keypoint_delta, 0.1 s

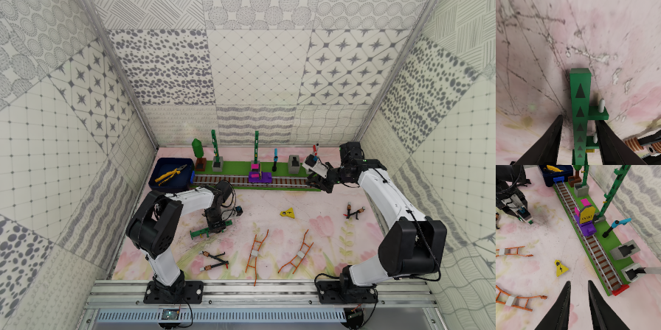R 243 668 483, -60 72 35, 43 -8 90, 26. L -136 862 378, -4 100 -2, 35 -1 -94, 46. Camera 878, 0 76 64, 100 0 0

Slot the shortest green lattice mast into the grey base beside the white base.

R500500500502499504498500496 L500500500484501541515500458
